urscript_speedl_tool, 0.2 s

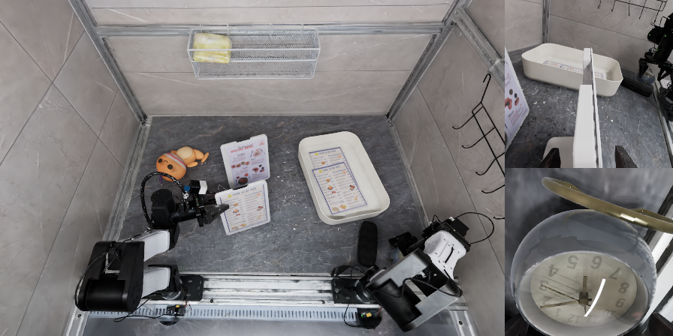R 466 883 181, 3 100 -1, 32 -1 -95, 93. L -109 764 343, 95 6 29, 30 -24 -92, 43. Camera 932, -2 85 52, 100 2 0

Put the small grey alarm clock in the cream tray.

speedl(in_tool([-0.006, 0.000, 0.068, 0.00, 0.00, 0.00]), a=5) # right
rq_move(0) # right
speedl(in_tool([0.013, -0.002, -0.061, 0.02, -0.08, 0.04]), a=5) # left
rq_move(135) # left
